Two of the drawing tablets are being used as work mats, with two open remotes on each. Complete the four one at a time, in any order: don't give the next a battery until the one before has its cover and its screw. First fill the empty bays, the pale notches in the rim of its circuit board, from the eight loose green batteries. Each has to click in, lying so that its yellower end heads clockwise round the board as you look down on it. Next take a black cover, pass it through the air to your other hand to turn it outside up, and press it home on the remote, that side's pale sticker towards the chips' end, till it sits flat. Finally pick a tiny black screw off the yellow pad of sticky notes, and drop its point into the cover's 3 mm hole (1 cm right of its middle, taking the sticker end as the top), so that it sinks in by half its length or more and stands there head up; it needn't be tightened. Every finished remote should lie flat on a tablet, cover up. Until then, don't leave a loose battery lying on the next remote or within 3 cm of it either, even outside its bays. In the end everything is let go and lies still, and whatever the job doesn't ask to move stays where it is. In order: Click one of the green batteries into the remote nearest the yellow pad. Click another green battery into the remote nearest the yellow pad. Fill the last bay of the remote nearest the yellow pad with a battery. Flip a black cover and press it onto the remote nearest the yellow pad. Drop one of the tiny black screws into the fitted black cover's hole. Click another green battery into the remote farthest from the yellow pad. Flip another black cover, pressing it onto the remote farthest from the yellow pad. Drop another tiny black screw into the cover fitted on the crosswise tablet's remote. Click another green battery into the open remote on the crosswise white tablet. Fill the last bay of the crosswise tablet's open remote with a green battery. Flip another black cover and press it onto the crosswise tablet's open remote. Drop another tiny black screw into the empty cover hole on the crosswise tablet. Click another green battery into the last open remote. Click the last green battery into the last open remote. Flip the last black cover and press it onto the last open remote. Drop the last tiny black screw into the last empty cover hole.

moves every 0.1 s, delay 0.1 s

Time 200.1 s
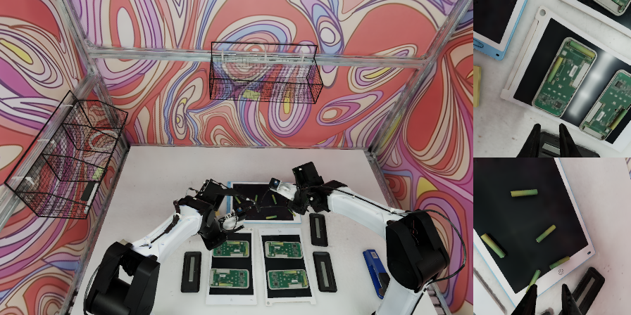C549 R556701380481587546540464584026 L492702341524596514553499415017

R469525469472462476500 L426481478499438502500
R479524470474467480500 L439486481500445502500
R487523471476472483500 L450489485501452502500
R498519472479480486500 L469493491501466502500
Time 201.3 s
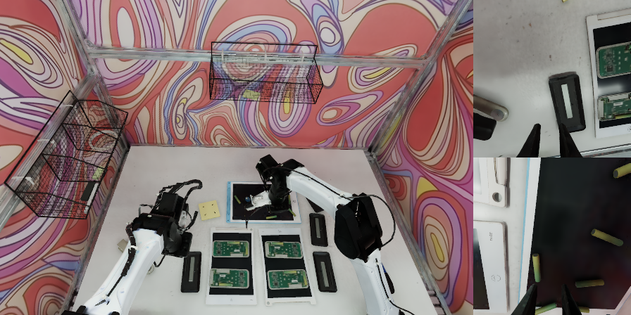C549 R542711374495600508486491599026 L465696331506597524598498482017

R500503493496499499500 L497497503502498501500
R500501496 L499498502
R500500498 L500498502
L500499502
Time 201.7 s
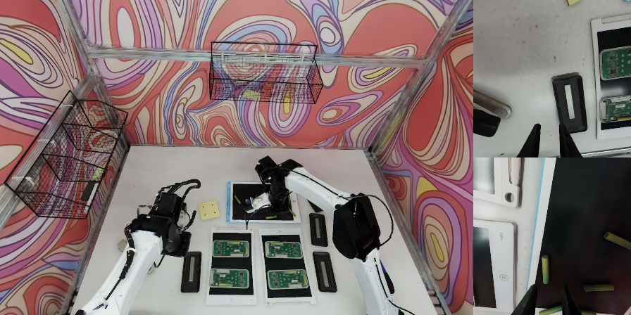C549 R542712372496600504484495599026 L464695331504597525599500484017

L500499502
L501499502
L501499502
L501499502
L501499501
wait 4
R499508500500500499500
R498516499499500498500
R500522498498500498500
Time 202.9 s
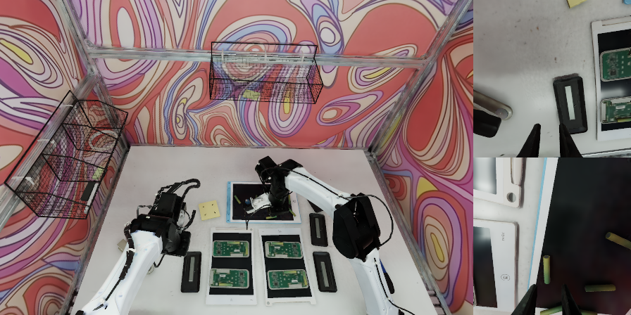C549 R542712372496600504484496599026 L464695332504597526599500485017

R502525496496500497500
R504520497497500497500
R504516496497500497500
R504510497
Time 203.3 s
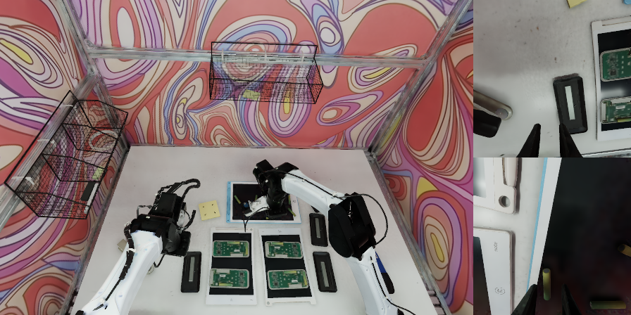C549 R541717371497600502484498599026 L464695332504597526599500485017

R504508497
R504507498
R503507497
R503507497
R503507497
R504507497
R503506498
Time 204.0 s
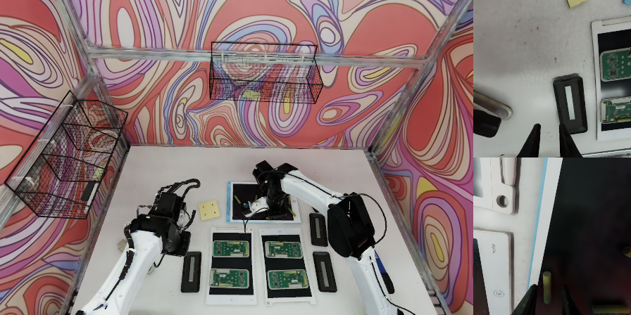C549 R541718371498600501484499599026 L464695332504597526599500485017

R503504498
R502501500
hold
hold
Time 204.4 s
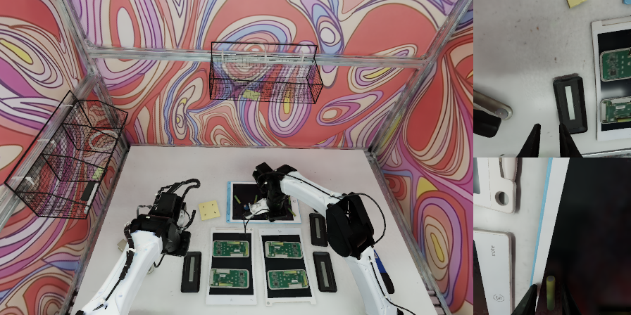C549 R542720370499600500484500599026 L464695332504597526599500485017

hold
hold
R500499500500500500475
R500499500500500500475
R500499500500500500491
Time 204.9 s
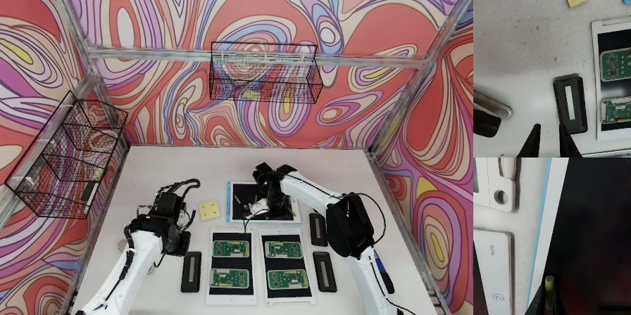C549 R542720371499600500484500599008 L464695332504597526599500485017

R500498500500500500494
R500499500500500500494
R500499500500500500494
R496485496500505501494
R491472491500509501494
R476462476501511502494
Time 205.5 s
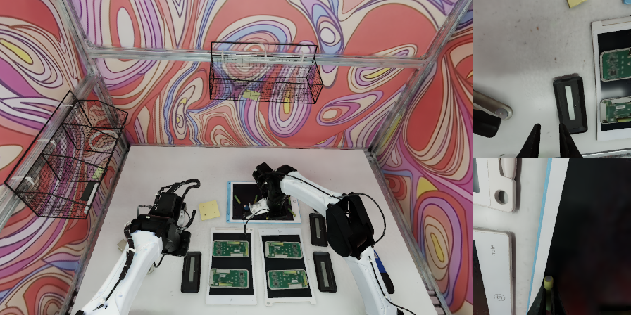C549 R542720370500600499485501599007 L464695332504597526599500485017

R461454463502512503494
R451458450503512504494
R447461445503513504494
R448473446503513505494
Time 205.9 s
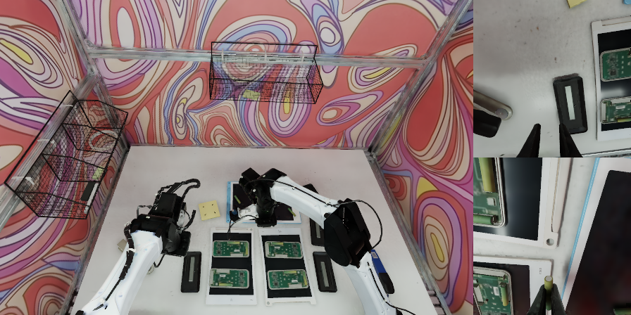C549 R530712358500600499492501600007 L464695332504597526599500485017

R452486447502512504494
R460498457502510504494
R466504465502508504494
R478508481502507504494
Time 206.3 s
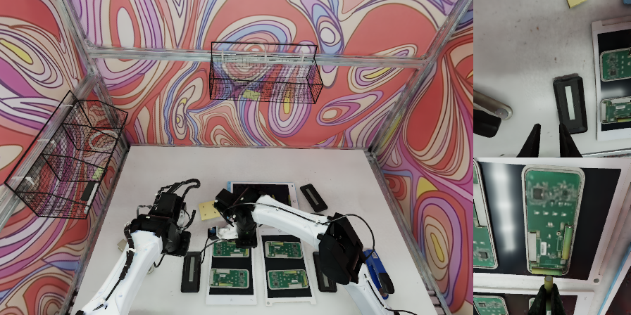C549 R514711340499600500497499600007 L464695332504597526599500485017

R486510493502506503494
R494511501501505502494
R497512503500503501494
R499510503
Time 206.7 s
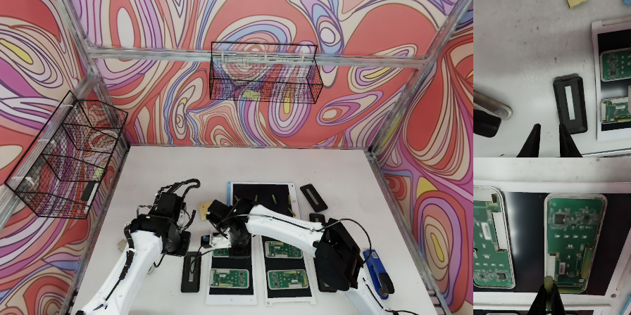C549 R510713335498600502501498600007 L464695332504597526599500485017

R499509503
R499507502
R499505502
R499504503
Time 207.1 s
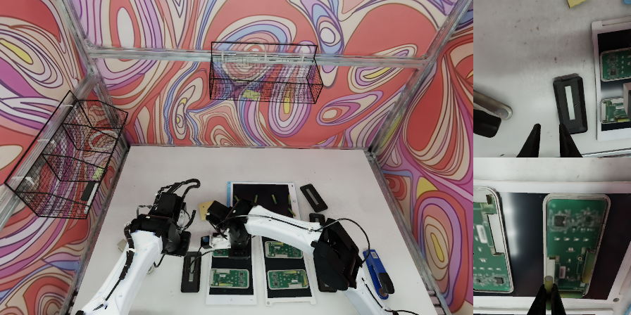C549 R510715335498600501501499600007 L464695332504597526599500485017

R499504503
R500504502
R500503501
hold
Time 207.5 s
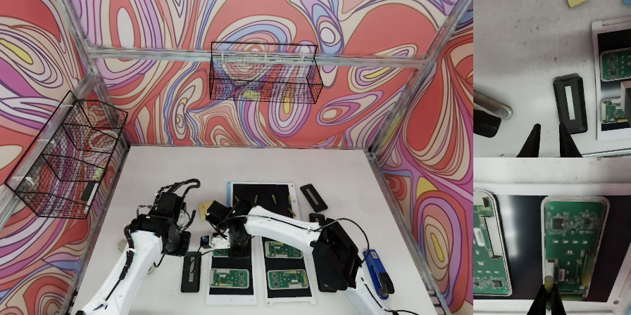C549 R510715336498600502502498600007 L464695332504597526599500485017

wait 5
R499505499
R499508500499501499494
R499508500
R499505500
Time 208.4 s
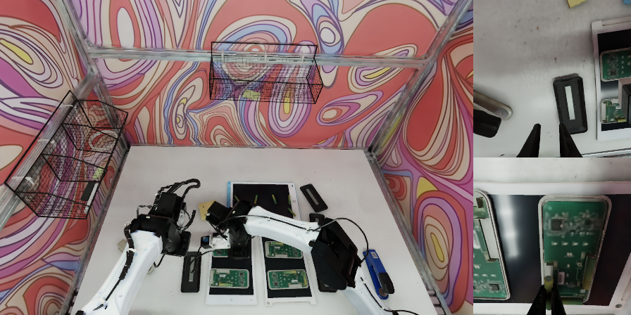C549 R510717336498600501503499600007 L464695332504597526599500485017

R498499501
R498498501
R498498501
R498498501
R498498501
R498498501
R499498501
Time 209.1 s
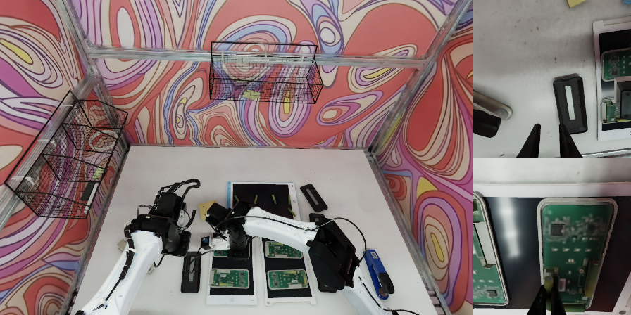C549 R510718336499600500503500600007 L464695332504597526599500485017

R499498500
R500498500
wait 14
R501500500
R501501499
R501503499
R504508498499500498494
R506514497498500497494
R512527493496500493494
R519541489493500489494
R518540489493500489494
R518538490494500490494
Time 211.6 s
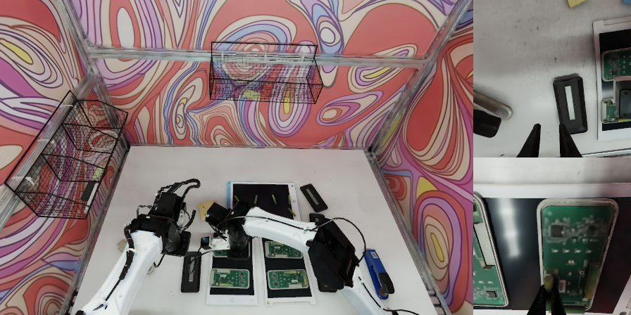C549 R510719336499600500503500600007 L464695332504597526599500485017

R517538489494500490494
R517538489494500490494
R518538490494500490494
R518538490494500490494
R518538490494500490494
R518538489494500490494
R521545487493500488494
R524552486492500486494
R527557484491500485494
R531562482490500483494
R531561482490500483494
R530558482490500484494
R500500500500500500494
R500500500
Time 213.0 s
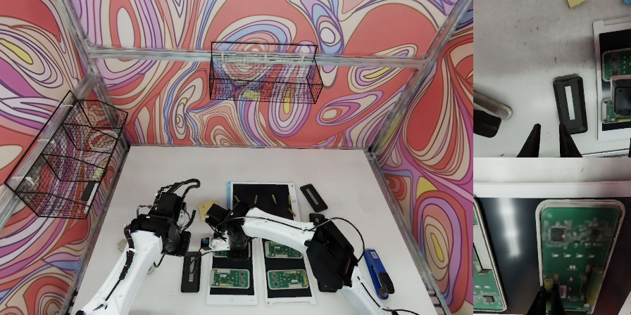C549 R510720336499600500503500600007 L464695332504597526599500485017

R500501499
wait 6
R501500499500500500514
R501499499500500500511
R501497499500500500509
R501495500
R501489500501500502500
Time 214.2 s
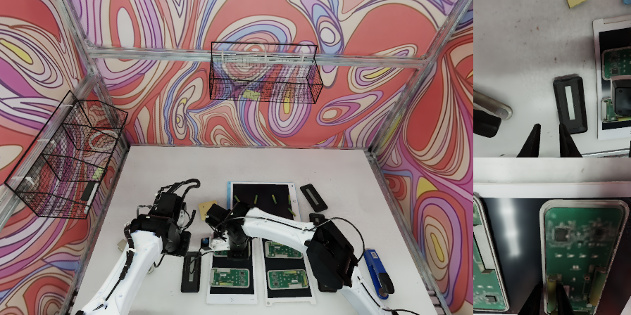C549 R510720336499600500503500600018 L464695332504597526599500485017

R501484500502500503500
R500476499503500504500
R498469501504500506500
R508466509504509505540
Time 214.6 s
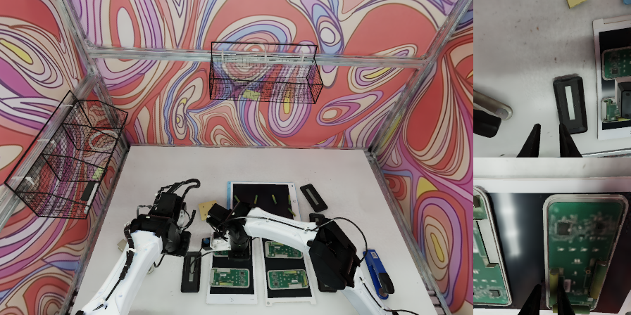C549 R510718335498600500503500600018 L464695332504597526599500485017

R521467516503518504540
R542473528501525502537
R559478540500529501517
R568483545500529500509
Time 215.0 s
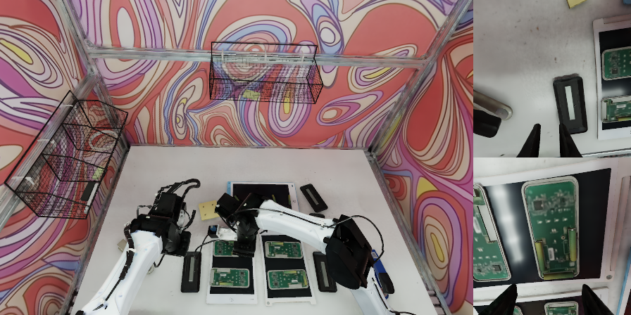C549 R517709341495600503519498598069 L464695332504597526599500485017

R568486544501528500500
R565489541501526501500
R564491541502525501500
R562493542502524501500
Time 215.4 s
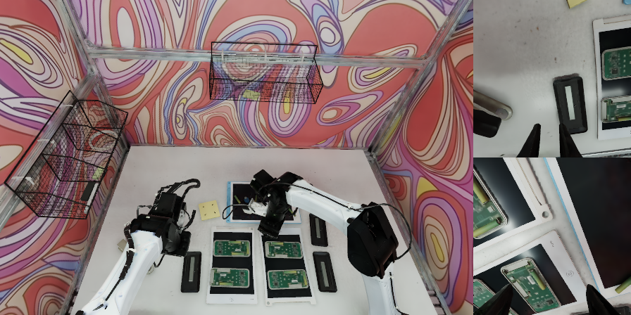C549 R542707356497600503549499587074 L464695332504597526599500485017

R562494544503524501500
R563497545503525501500
R563498545503525501500
R561502546503526501500
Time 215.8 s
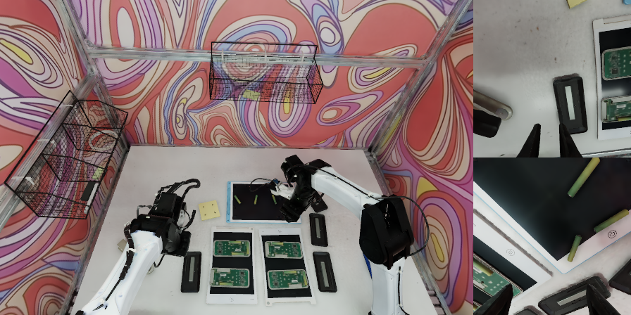C549 R564707369498600504572499570074 L464695332504597526599500485017

R560508548502527501500
R552518541500525500500
R544524533499523500500
R527523520498517500500
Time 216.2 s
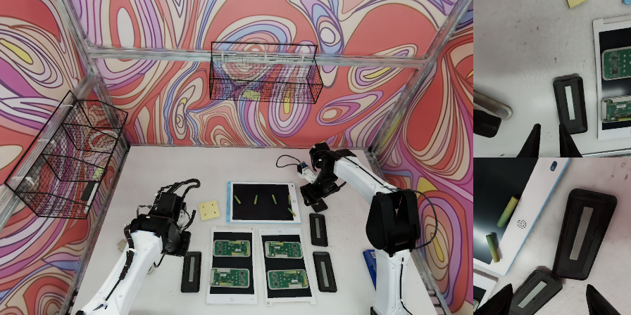C549 R586708384498600508589498546074 L464695332504597526599500485017

R513520514500512500500
R503512510501507500500
R500507508501504500500
R500506506
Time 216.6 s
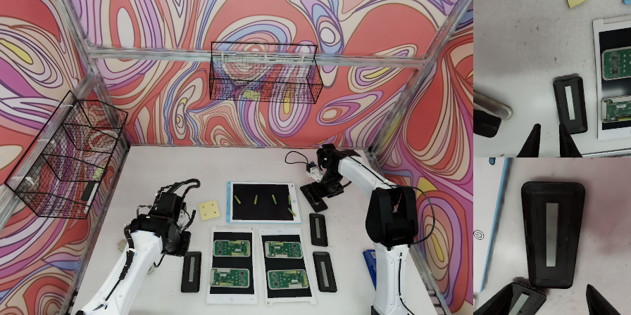C549 R591713387499600506594499535074 L464695332504597526599500485017

R500506505
R499506505
R499506505
R500505504
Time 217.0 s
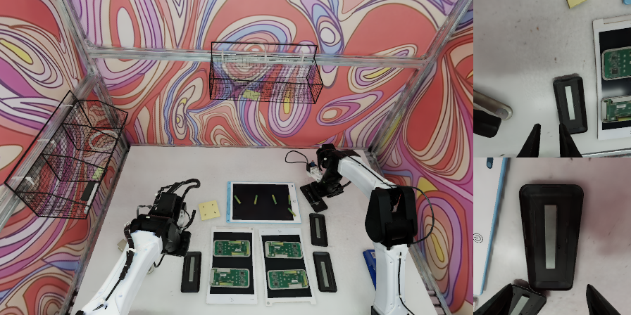C549 R591713387499600506594499534074 L464695332504597526599500485017

R500503502
hold
hold
hold
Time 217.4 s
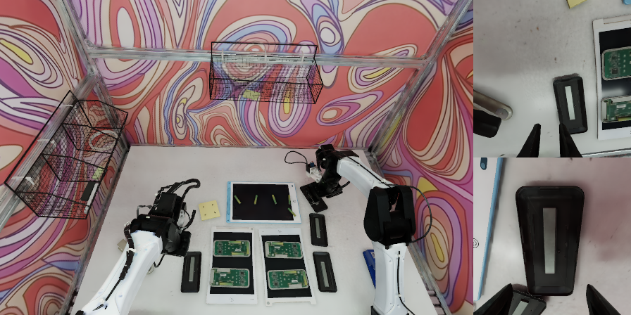C549 R591714388499600506594499533074 L464695332504597526599500485017

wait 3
R501507500499499499500
R502514499497499499500
R502519498496499499500
R502520496495499499500
R501514496496499499500
R501508497
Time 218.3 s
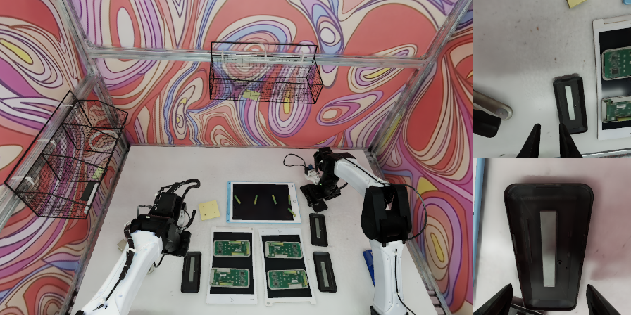C549 R591720388500600503594499533074 L464695332504597526599500485017

R501503498
hold
hold
hold
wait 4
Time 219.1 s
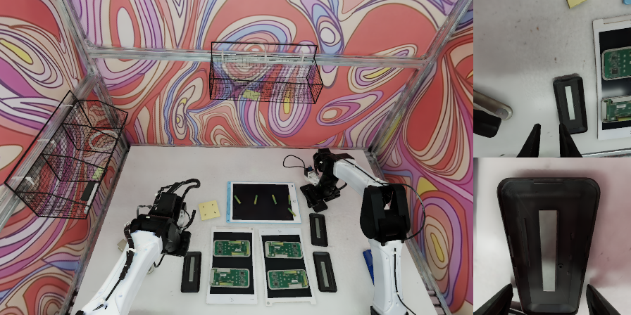C549 R591721387500600502594499533074 L464695332504597526599500485017

hold
hold
hold
hold
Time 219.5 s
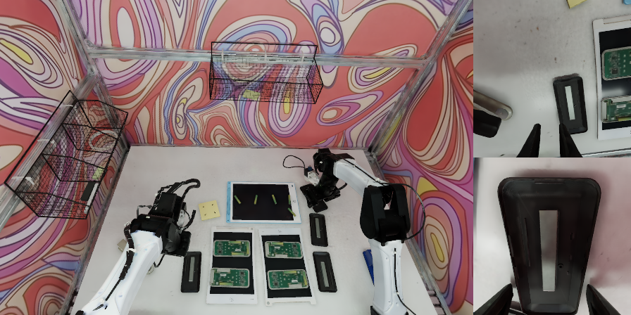C549 R591721387500600502594499534074 L464695332504597526599500485017

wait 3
R500501499500500500460
R500501499500500500460
R500501499499500500460
R500501499499500500460
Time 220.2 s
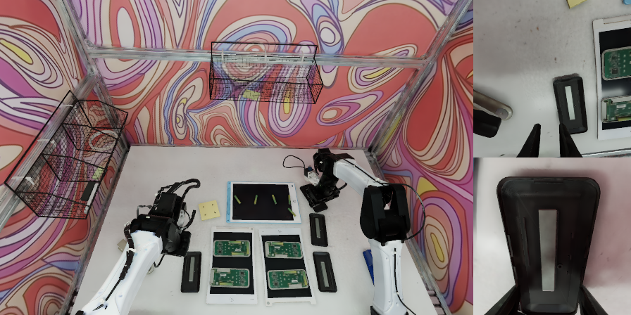C549 R591721387500600502594499534058 L464695332504597526599500485017

R500501499500500500460
R499490502502500501490 L514487507510510489540
R499479505505500501490 L527474513519520478540
R494464503507499502490 L539461517531528470540
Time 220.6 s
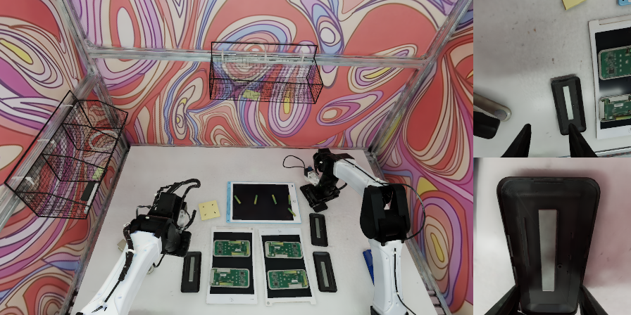C549 R591721387500600502594499534058 L465693332509595529598496481046

R490449501508498504490 L547457518538533468523
R478434499519494514490 L554461516540537469514
R466424498529490523490 L557461517542539471500
R455423491536484532490 L557464516542539474500
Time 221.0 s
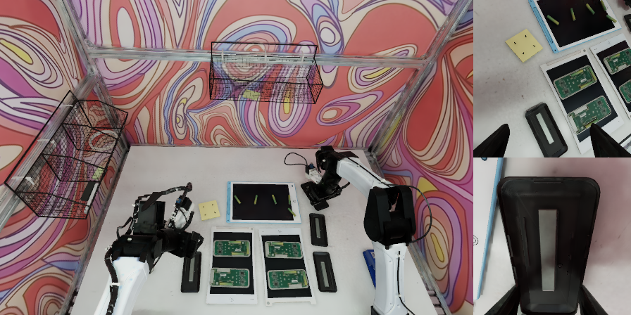C549 R590713385496600507593502535058 L476683336546573550585480452079

R447426494541480536490 L555464514542538476500
R443432492545475538490 L552465512541536479500
R442435487547471539490 L549467509539534482500
R441436482548468538490 L547470506537532485500
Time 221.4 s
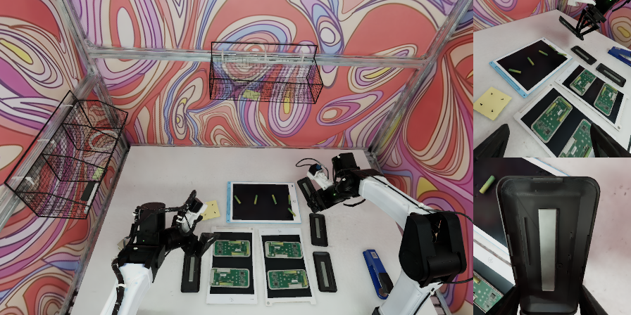C549 R579699374464588531584516552058 L490677340576542550560484422079

R442433479549466537490 L544472503536530486500
R444434479549465535490 L541474501536529487500
R445436476549464532490 L539476498535528488500
R448440475547465529490 L539480497534527489500
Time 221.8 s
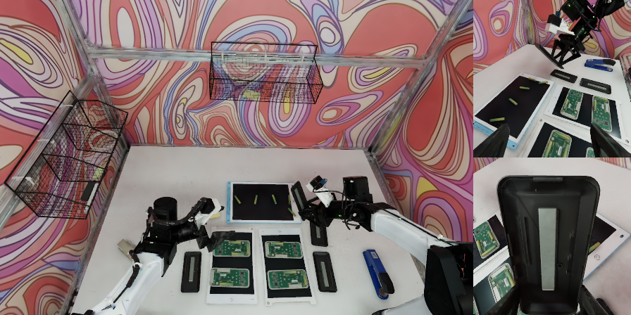C549 R566691364429557542561518577058 L503673343592519535535501406079

R451442473546466527490 L540483495533526490500
R455443473545467524490 L537487496530524492500
R457447472543468522490 L534485498528521492500
R458459471539469519490 L527485498524517493500
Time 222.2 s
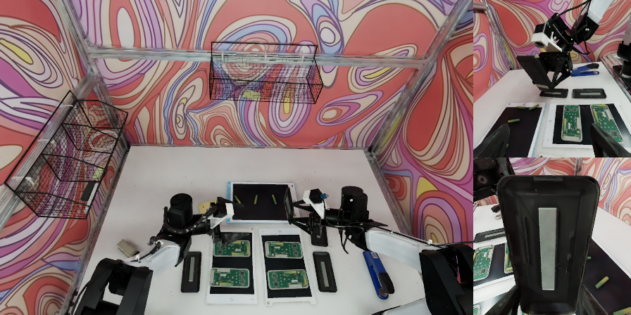C549 R552683356409526531533500595058 L516673344599505514513519403079

R460468469536471517490 L521490497519513495500
R462475473530474515490 L512493495513509496500
R464479477525477513490 L506495496509505498500
R470478483520484510490 L503498496506503498500
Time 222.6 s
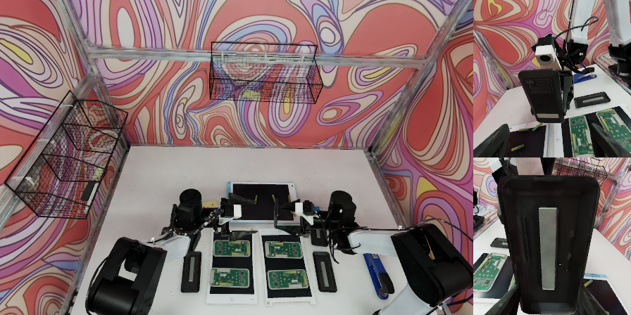C549 R539682349401508510508479597058 L522670344600499503503533406079

R474474489516490508490 L502499497504503499500
R484472494513494507490 L502500497504503499500
R491477498510497505490 L502501497502502499500
R497482500507499504490 L502501498
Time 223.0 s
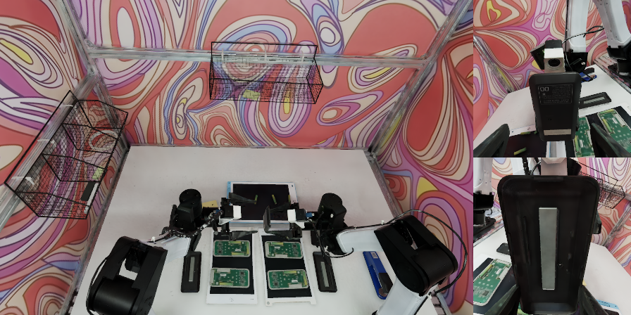C549 R532680345400502500499469595058 L522669344600498502502536407079

R498485500506499503490 L501501499
R498485500506499503490
R498485500506499503490 L500502499
R498486500505499503490 L500502499
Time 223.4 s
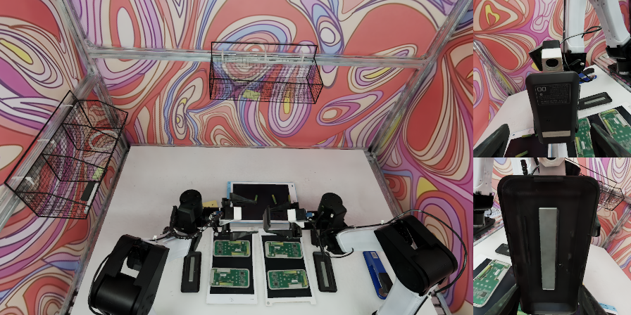C549 R532679346400502500499468595058 L522669344600498501501539408079

R498488499504499503490 L500502499
R499492498502499502490 L500502499
R499495498 L500502500
R500497499 L500502500
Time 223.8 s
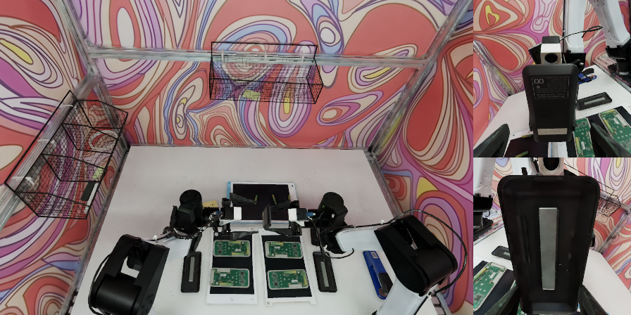C549 R532676346400499499499464593058 L522669344600497500501539408079

R500498499 L500502500
L500502500
L500502500
hold
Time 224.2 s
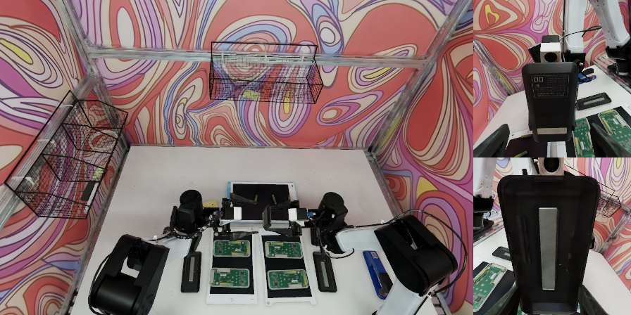C549 R532676346400499499499465594058 L522669343600498500501538407079

hold
hold
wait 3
L507503500
L515504500498501500500
